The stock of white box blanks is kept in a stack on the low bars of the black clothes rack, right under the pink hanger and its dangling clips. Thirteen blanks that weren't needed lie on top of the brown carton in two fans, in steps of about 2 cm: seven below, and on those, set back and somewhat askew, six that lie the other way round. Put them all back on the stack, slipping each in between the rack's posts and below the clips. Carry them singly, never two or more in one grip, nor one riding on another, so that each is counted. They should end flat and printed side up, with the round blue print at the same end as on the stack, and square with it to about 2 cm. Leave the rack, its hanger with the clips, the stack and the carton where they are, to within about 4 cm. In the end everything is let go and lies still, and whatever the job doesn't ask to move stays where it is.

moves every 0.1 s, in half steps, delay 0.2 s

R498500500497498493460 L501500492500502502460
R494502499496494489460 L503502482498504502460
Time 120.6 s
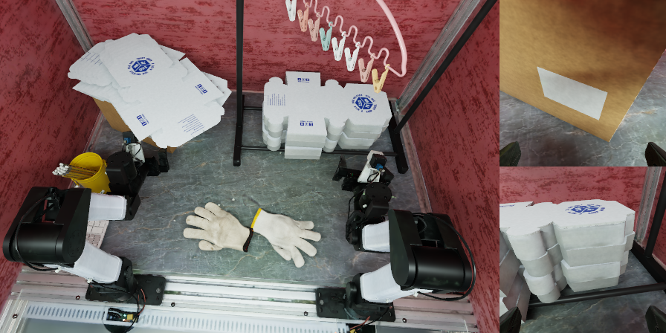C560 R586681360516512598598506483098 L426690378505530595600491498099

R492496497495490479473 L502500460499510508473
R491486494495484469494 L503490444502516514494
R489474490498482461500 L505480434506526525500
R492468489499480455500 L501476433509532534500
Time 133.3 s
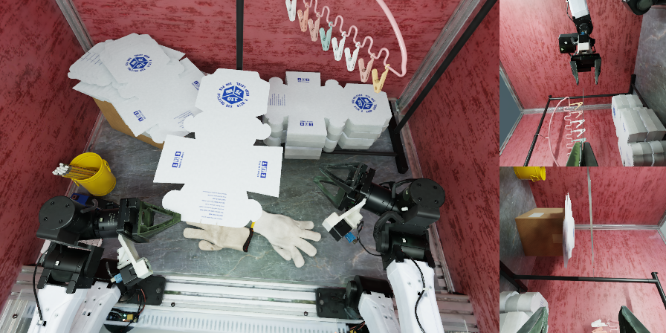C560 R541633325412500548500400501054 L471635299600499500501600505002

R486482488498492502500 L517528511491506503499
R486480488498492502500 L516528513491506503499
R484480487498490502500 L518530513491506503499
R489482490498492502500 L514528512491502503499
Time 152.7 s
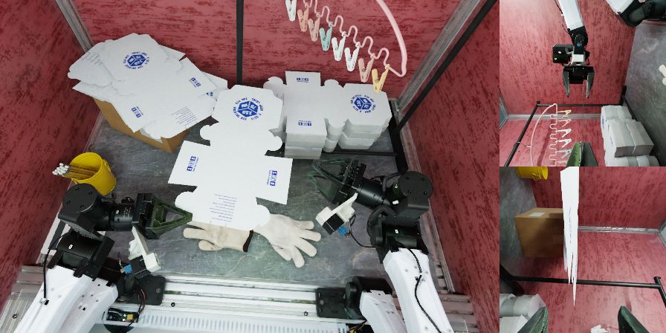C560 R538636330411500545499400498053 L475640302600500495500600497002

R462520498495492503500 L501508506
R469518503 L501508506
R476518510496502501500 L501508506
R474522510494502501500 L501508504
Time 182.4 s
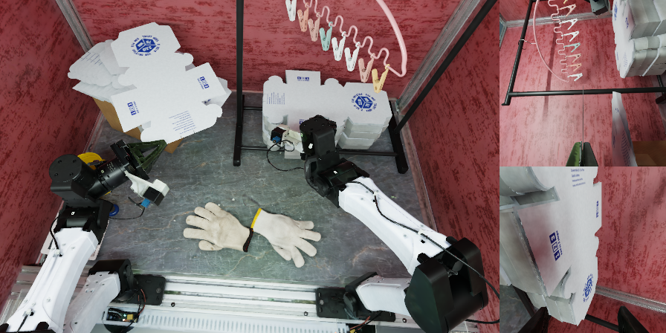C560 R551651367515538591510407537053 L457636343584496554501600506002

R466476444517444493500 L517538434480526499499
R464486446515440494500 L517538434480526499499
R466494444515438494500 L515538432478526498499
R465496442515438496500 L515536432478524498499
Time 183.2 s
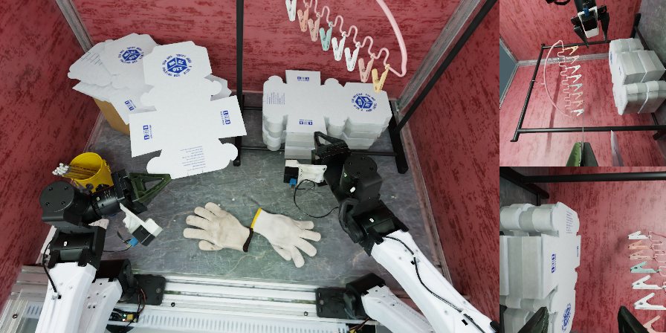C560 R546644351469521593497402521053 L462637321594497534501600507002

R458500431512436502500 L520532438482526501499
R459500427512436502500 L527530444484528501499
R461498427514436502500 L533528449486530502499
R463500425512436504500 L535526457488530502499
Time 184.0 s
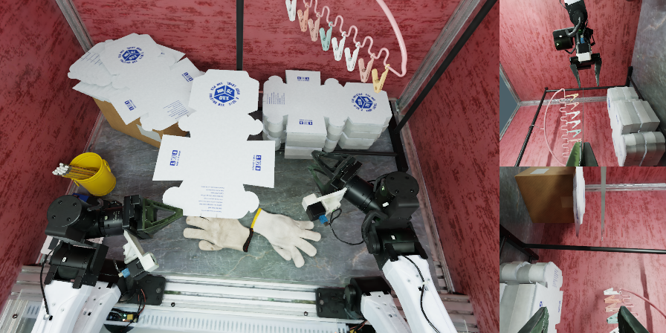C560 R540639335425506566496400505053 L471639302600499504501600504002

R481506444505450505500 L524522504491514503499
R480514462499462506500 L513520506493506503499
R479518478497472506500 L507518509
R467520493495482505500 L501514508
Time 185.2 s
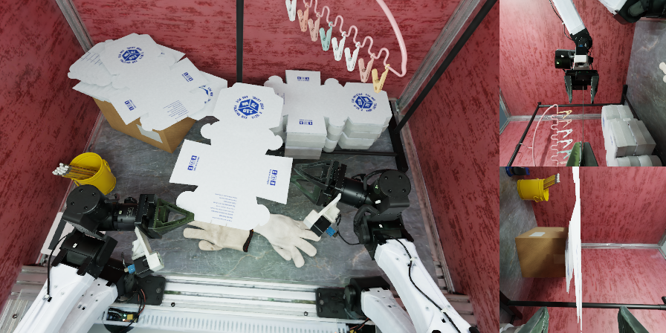C560 R528640329407499536501400500053 L476643302600500495500600499002

R486510510
R484512510
R486512512
R492508511
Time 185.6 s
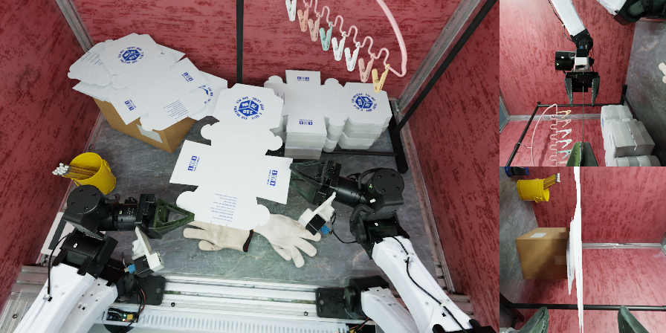C560 R526641330407499537501400501053 L476643302600500495500600499002

R496506510
R499504506
R499504506
R499504504
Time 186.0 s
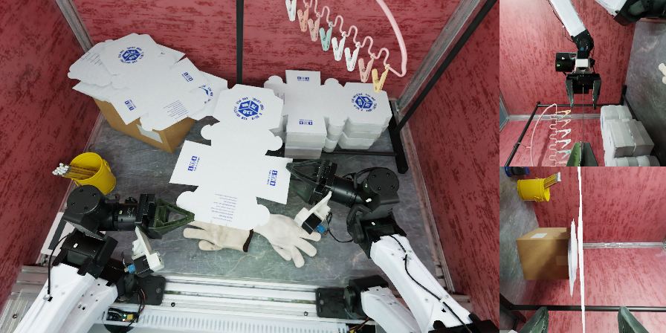C560 R525641331407499537501400502053 L476643302600500495500600498002

R499504504
R499504504
R500504502
R500504502
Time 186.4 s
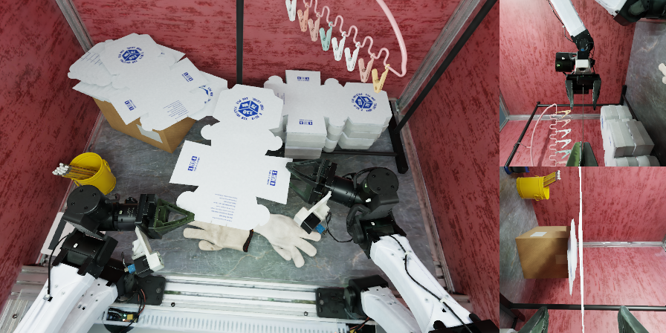C560 R525641331408499538501400500053 L476643302600500495500600498002

R500504500
hold
hold
hold
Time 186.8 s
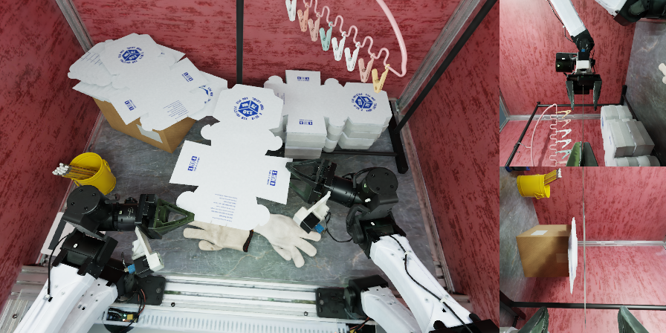C560 R525642331408500539501400501053 L475643302600500495500600498002

hold
hold
R500498498500498500460
R500498498500498500460
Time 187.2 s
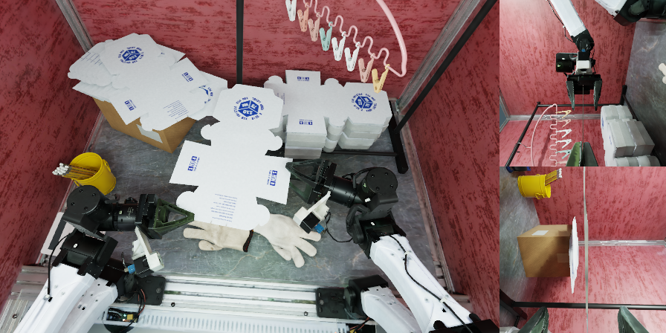C560 R525642331408500539501400502053 L475643302600500495500600498002

R500498498500498500464
R500500498500498500486
hold
hold
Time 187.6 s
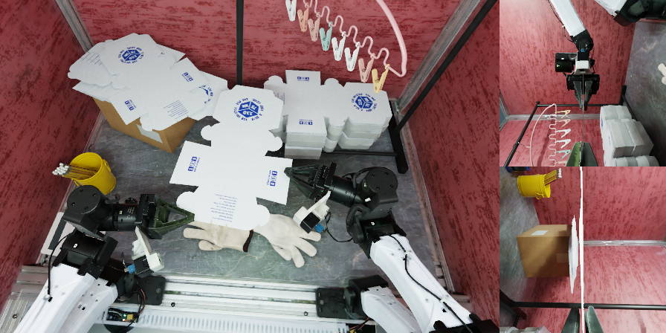C560 R525642332408500539501400501001 L475643302600500495500600498002

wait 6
L500498500502500500540
L500498500502500500540
L500498500502500500540
L500498500500500500515
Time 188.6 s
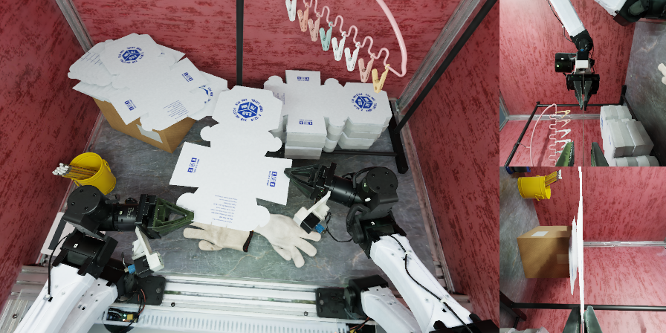C560 R524642331407500537501400502001 L475643302600500495500600499039

R501500504 L500498500500500500508
R501500504
R501500504
R501500504
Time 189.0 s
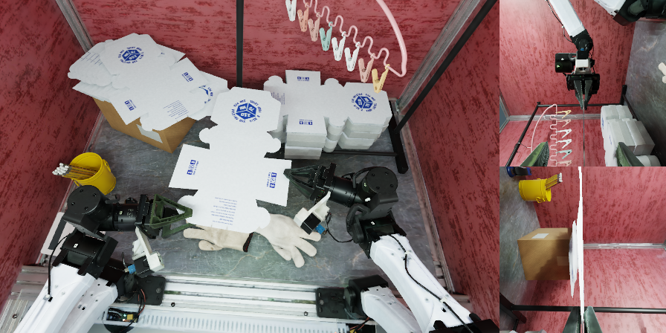C560 R524642331407500537501400502001 L475643302600500495500600499054

R501500504 L495500495498502502500
L487500490498506502500
R510502500 L476502498496500501500
R517504497498502500499 L469506505494494501500
R532504501496512501499 L466508521494480501500
R544504505496522501499 L467510531492470501500
R550504516496534501499 L471512540490464500500
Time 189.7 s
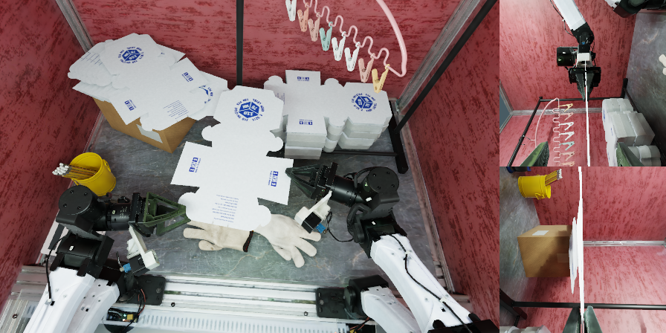C560 R527642332409500540501400501001 L471642305600500502500600502054

R552508529494544501499 L472512546490460498500
R552510541491552503499 L469512552492460499500
R553512547492558501499 L463512557494458499500
R555510549494560501499 L452516561494460499500
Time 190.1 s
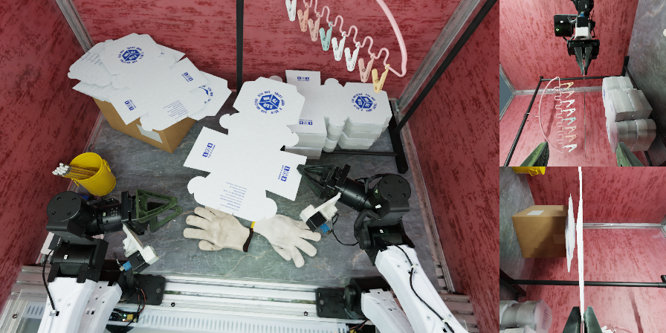C560 R534640334417498556502400499001 L466641310598499520500600503054

R557510550496562501499 L446516558496464499500
R557508550498562502499 L440518561498466500500
R559508548498564502499 L439520563498472500500
R561504548500564500499 L441522567496474499500
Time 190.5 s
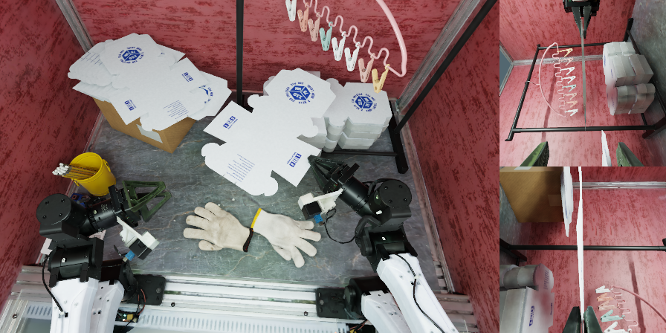C560 R541640340436498577503400500001 L457641321590499543499600505054

R564500545502564500499 L443522568498474500500
R564498543502564502499 L448520569500474498500
R564498543504564503499 L449520575504472499500
R562494542508564503499 L452522582504472499500
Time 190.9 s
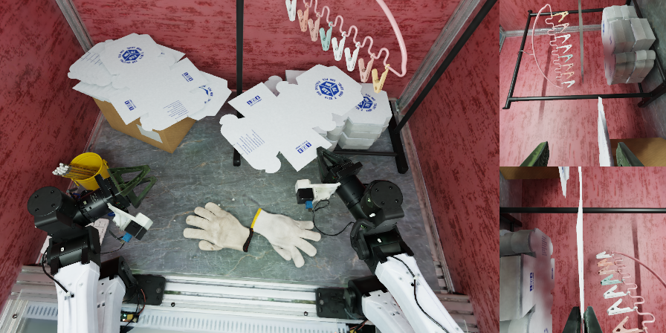C560 R548641346460499592504400500001 L448642331583499556499600503054

R562486542512566504499 L456522586502472498500
R554486541513566506499 L458524584502474498500
R548488540513566506499 L461524581504478499500
R535494544511562506499 L466520576504482501500
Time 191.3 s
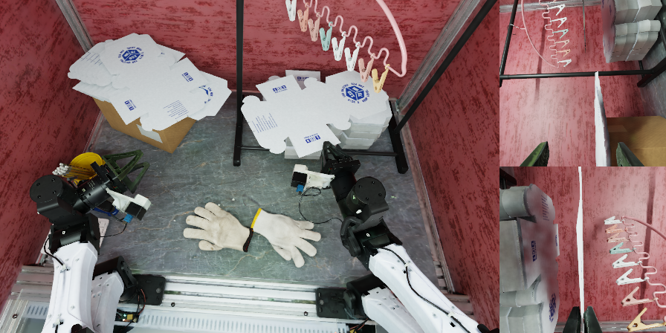C560 R554646353487501599503400502001 L441646344576499565500600501054

R525498549511558508499 L471516570504484501500
R511494556509546508499 L486506561506488501500
R502496561507534507499 L497496554508490501500
R500488565505524509499 L516492551508492501500
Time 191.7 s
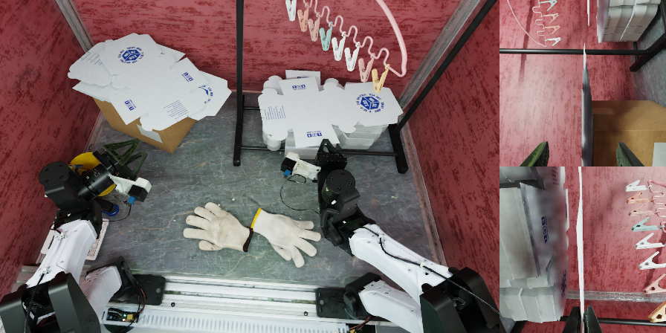C560 R555655361513506599500400506001 L436652356570501571502600496054

R498486561502514511499 L525492549506494501500
R497486554502510511499 L528494543504496501500
R501492547498506510499 L522496538
R504502541495504507499 L517496531
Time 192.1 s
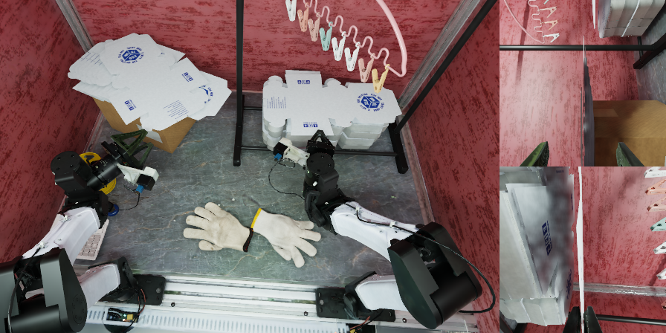C560 R554656370522508597502400508001 L441652363571501571501600498054

R505504533495504505499 L516498525502498500500
R502500527 L511496520
R498502524497498506499 L511498518
R498500522497498506499 L512498516
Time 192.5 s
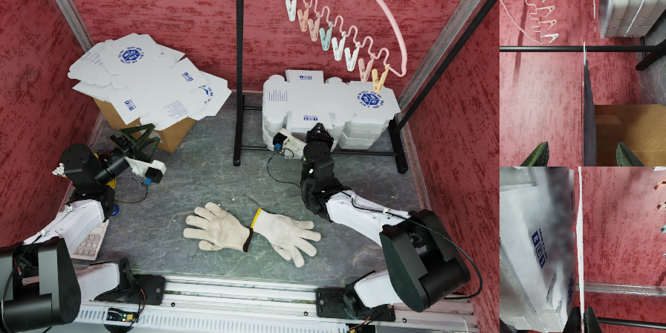C560 R555657375525511596503401511001 L444652366570501571501600498054

R496500524497498506499 L514498516
R495498521 L510498514
R493498517 L506494511
R496494512 L505492509502500500500
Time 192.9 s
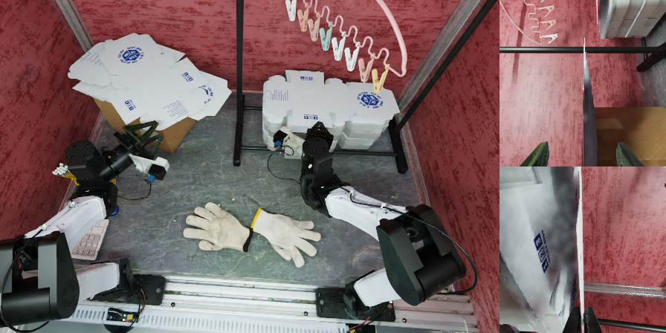C560 R555659377526513596504401513001 L446652368570501571501600497054

R496492510 L503494507
R496490510 L503498505
R496490510 L504504503
R497492508 L504506503
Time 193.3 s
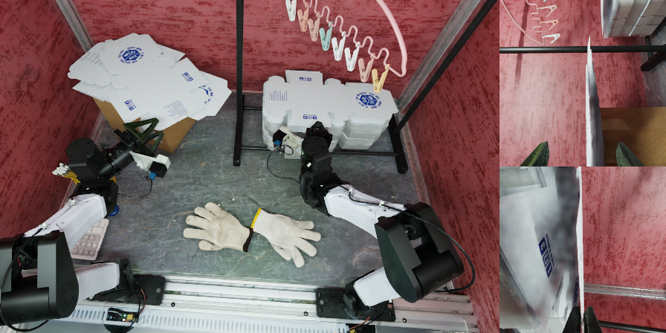C560 R555659378525514596504401513001 L446650369570500571501600499054

R497496506 L504506503
L504506503
L502506502
L502504502
